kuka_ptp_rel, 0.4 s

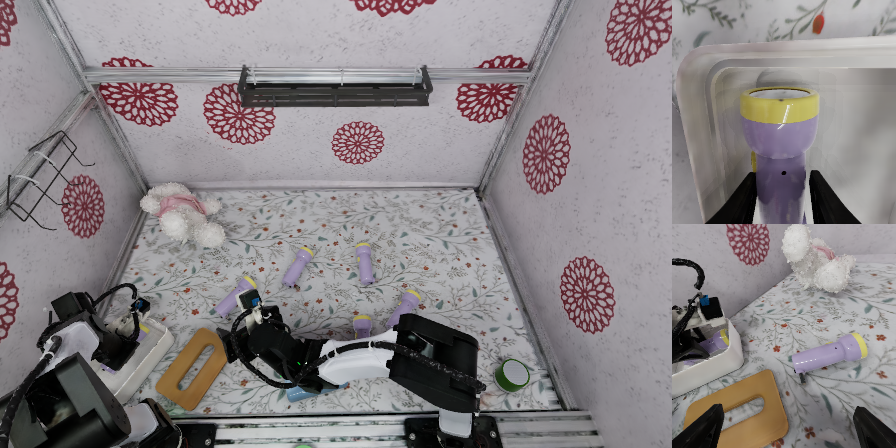R joints 72 105 55 27 23 26, 213 156 131, 64 69 -35, 64 -72 -25, 90. L joints 39 73 35 -34 2 66, 194 452 34, 26 16 -95, -43 -86 -26, 42. Camera -139 -42 887, 64 -2 -77, -3 -100 1

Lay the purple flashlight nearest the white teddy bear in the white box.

R: GRIP(89.9)
L: PTP_REL {A1 -8.82, A2 -6.74, A3 9.94, A4 -17.80, A5 -1.62, A6 -7.25}
